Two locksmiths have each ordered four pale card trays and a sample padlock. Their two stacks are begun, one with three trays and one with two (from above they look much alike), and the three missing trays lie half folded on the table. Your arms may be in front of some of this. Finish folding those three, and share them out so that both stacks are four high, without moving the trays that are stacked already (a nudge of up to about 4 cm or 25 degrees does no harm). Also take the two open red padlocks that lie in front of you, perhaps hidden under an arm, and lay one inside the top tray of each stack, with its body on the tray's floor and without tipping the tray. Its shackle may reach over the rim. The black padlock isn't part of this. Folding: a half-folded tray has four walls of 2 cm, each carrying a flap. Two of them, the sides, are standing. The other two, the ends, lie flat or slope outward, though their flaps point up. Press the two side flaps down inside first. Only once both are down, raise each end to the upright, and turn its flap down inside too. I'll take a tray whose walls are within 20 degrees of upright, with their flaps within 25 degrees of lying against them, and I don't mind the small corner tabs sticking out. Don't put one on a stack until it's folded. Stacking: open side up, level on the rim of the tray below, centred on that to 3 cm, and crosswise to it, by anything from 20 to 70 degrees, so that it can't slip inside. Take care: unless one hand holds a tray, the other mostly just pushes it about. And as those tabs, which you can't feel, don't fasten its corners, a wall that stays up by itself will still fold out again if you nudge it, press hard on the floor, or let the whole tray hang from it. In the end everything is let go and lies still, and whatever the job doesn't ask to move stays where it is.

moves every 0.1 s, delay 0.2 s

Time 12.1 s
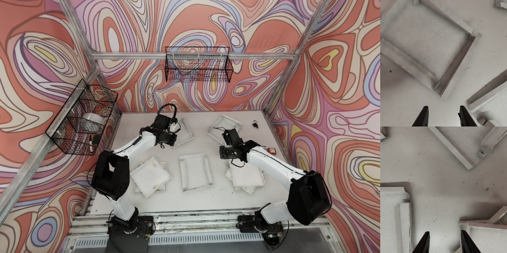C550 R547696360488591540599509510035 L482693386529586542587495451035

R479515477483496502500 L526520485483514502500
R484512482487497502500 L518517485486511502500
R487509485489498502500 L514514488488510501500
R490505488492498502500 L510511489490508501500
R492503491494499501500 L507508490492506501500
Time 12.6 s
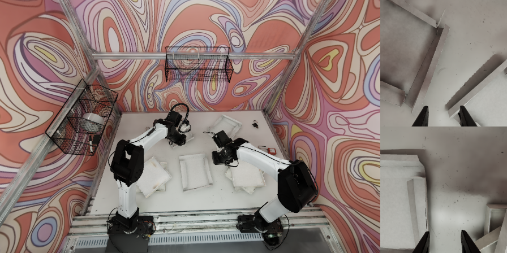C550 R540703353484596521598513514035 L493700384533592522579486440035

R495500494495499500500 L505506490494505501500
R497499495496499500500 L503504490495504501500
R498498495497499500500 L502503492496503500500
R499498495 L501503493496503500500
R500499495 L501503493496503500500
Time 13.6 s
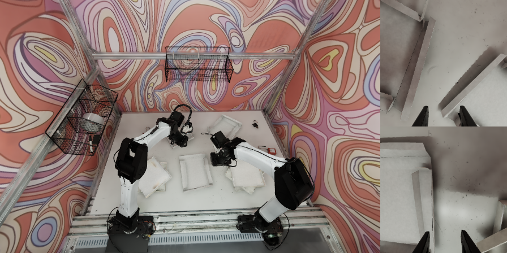C550 R538704351483597516598515514035 L495702382533593515576483437035

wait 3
R500502500
R500504500
R499509498
R498514496500501500500
R498520494
R499524493
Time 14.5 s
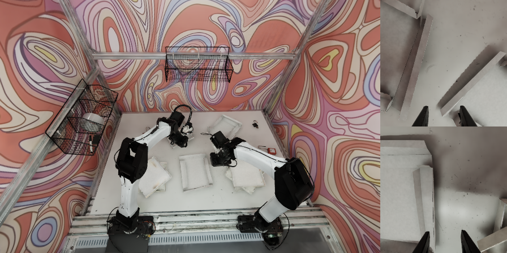C550 R537704350482597516598515514035 L495702381533593514576482437035

R498523495500502500500
R497520497
R495517499
R495516500
R494514500
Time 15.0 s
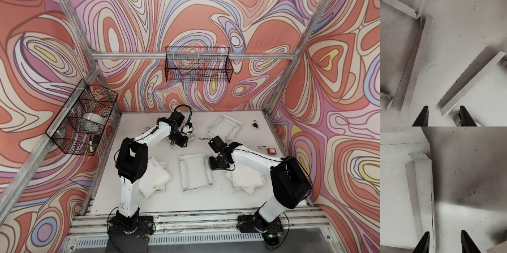C550 R536710347483597514598516513035 L495702381533593514576482437035

R493513499
R493511498
R493510498
R495509499
R496509500
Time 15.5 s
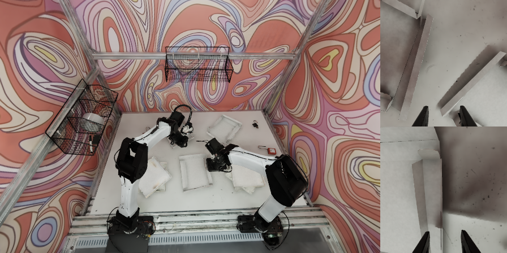C550 R532713347482597514598516514035 L495702381533593514576482437035

R498509501
R499510502502502499500
R501511502502501498500
R503513502502501498500
R505512501
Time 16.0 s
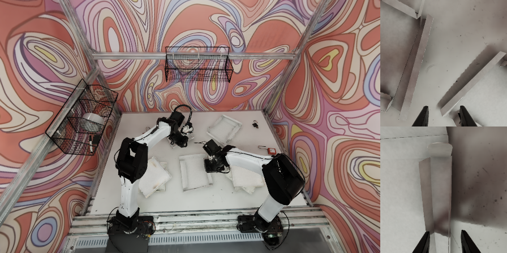C550 R530715347481597514598517513035 L495702381533593514576482437035

R506511500
R505509500
R505508500
R505507500
R506508500
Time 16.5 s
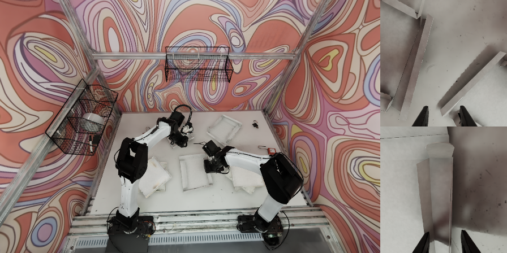C550 R530717347481597515598517513035 L495702381533593514576482437035

R506508499
R505506499
R503503501
hold
hold
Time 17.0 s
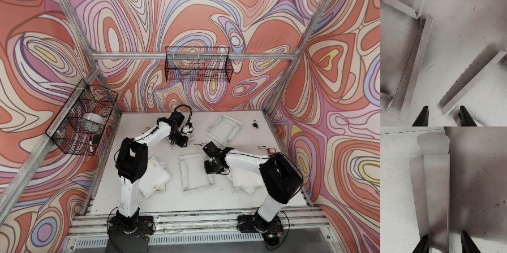C550 R531718346483597515598515513035 L495702381533593514576482437035

hold
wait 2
R500500499500500500494
R500500499500500500494
R500500499500500500488
R500499500500500500488
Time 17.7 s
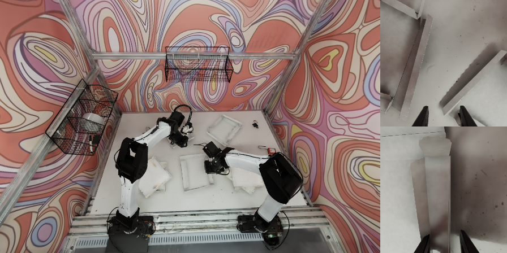C550 R531718347483597516598515513031 L495702382533593514575482437035

R500499500500500500488
R500499500500500500488
R500499500500500500494
R500499500500500500494
R500499500500500500494
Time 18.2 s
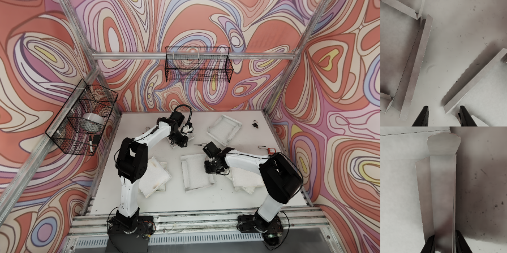C550 R531719347483597516598515513022 L495702382533593514575482437035

R500499500500500500504
hold
hold
R500499500500500500514
R500499500500500500506
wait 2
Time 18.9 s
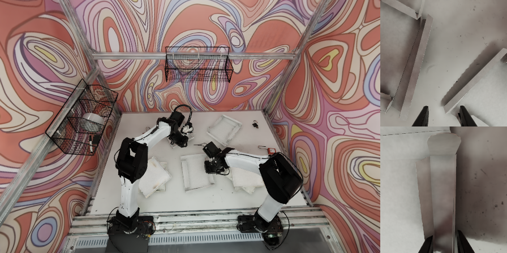C550 R531719347483597516598515513029 L495702382533593514575482437035

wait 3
R499498500
R499496500
R499491501
R499486501
R498482503
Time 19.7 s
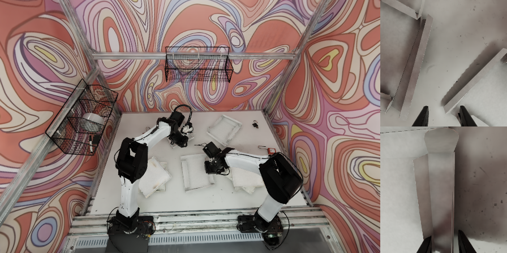C550 R532719346484598515598514512028 L495702382533593514575482437035

R499480503
R502481504
R506484504
R508488504
R509491505
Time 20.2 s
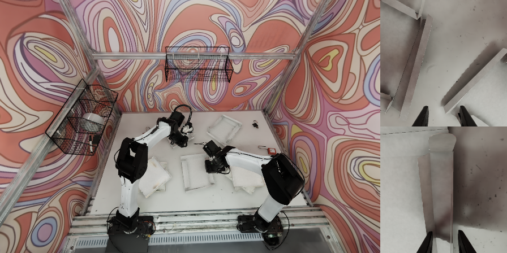C550 R532716346485598514598514512028 L495702382533593514575482437035

R507496504
R505501502
R503505499
R501508500
R499508502502499502500
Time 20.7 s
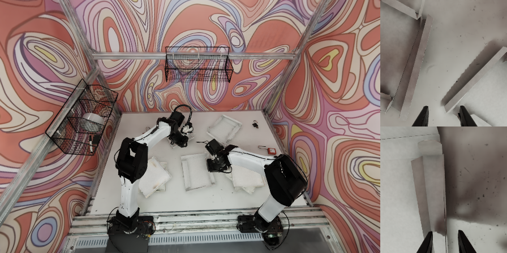C550 R535715346485598515598513512028 L495702382533593514575482437035

R497508503502499503500
R497507503
R498507503
R498506502
R499506502
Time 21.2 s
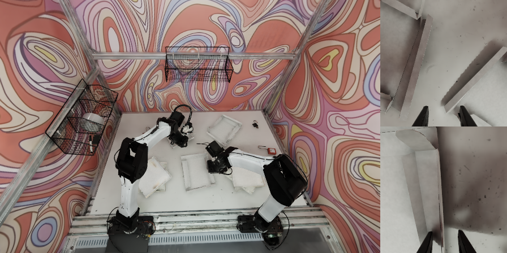C550 R535717346484597516598514512028 L495702382533593514575482437035

R499506501
R499506500
R500506500
R500506500
R500505500
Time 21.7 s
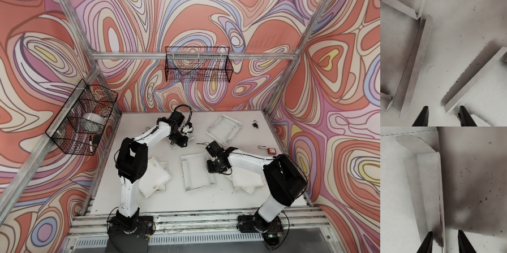C550 R534717347484597517598515512028 L495702382533593514575482437035

R500504500
hold
hold
hold
hold
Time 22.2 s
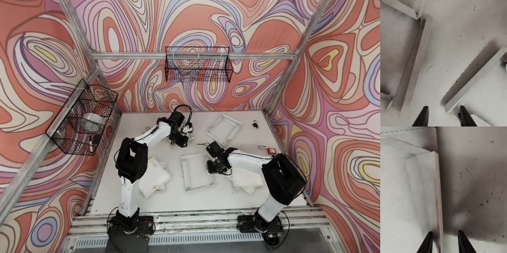C550 R535719347483597516598515513028 L495702382533593514575482437035

hold
R500499500500500500494
R500499500500500500494
R500499500500500500488
R500499500500500500488
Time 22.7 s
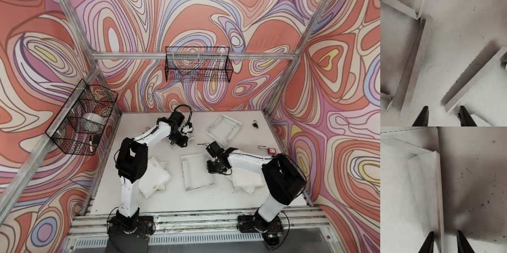C550 R535719347483597516598515513024 L495702382533593514575482437035

R500499500500500499490
R500499500500500499493
R500499500500500499494
R500499500500500500495
hold
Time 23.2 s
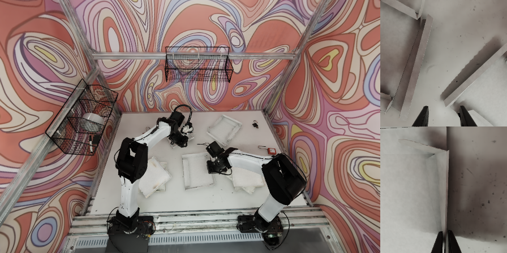C550 R534719347483597516598515513005 L495702382533593514575482437035

hold
hold
R500499500500500500504
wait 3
R500499501500501500500 L500500500500500500465
R500498501 L500500500500500500465
R500497501500505500500 L500500500500500500487
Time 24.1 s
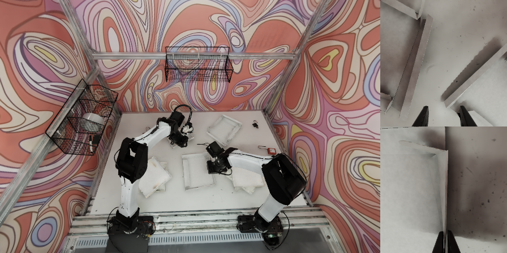C550 R535719347483597516598515513005 L495702382533593514575482437014

R500495501500508500500
R500495502501513500500
R501494504501517500500
R500494504501522500500
R499493504502526500500
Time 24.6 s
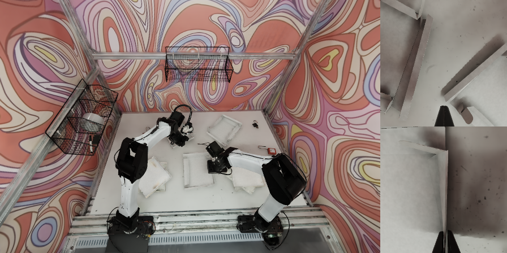C550 R535718347485598516599515504005 L495702382533593514575482437000

R498495505502530500500
R499496505502532499500
R498498506502533499500
R498501506501534499500
R499503505501532498500 L501503499
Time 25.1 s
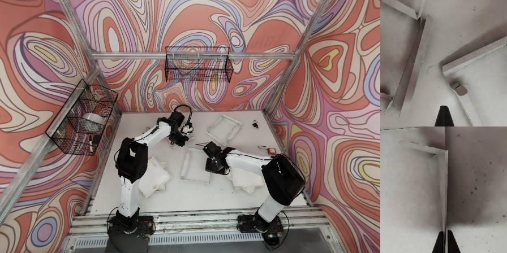C550 R533716348490597521595516473005 L495702382533593514575482437000

R499503505501530498500 L502505499
R500504505501526498500 L504511498
R500504504501522498500 L506518496
R502504503501517498500 L507525493
R502504502501513497500 L506529492
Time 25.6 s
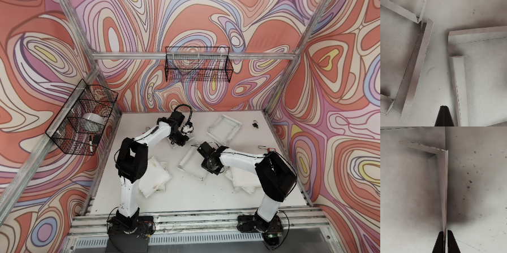C550 R531717350497597522582515444005 L496702382534593515575483436000

R503503502501508497500 L505526493
R503503501502505497500 L505521494
R504503501502503497500 L505515494
R504502501502503497500 L506512493
R503502501501502497500 L505512492
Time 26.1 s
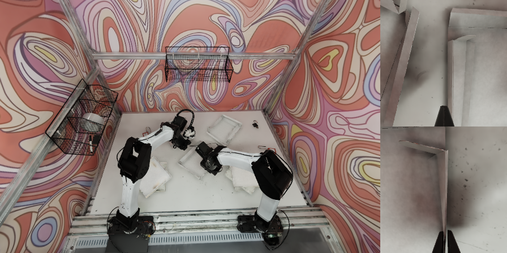C550 R531718350499597522576515437005 L499709380534593514575482436000

R503502500501502497500 L503512493
R503502500501501497500 L500512494
R503502500 L498510495
R502501500 L497510495
R502501500 L497509495
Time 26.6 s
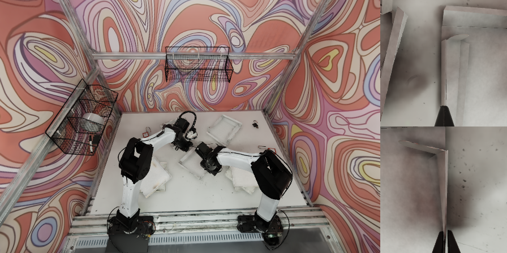C550 R531718350501597523575514436005 L501711379535593515575482436000

L498508495
L498508495
L497508495
L497507496
L498504498
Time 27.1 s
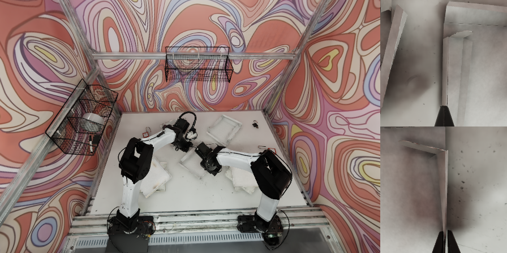C550 R532719350502597523575514436005 L501712378534593514575482436000

L499502499
hold
hold
hold
hold
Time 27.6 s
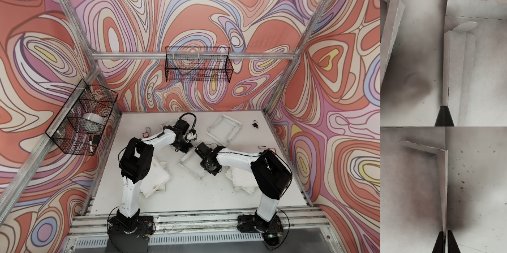C550 R532719350502597523575514436005 L501713378533593514576483437000

hold
L501501500500500500527
L501501501500500500527
L501501501500500500518
hold
L501500502500501500500
L502501503
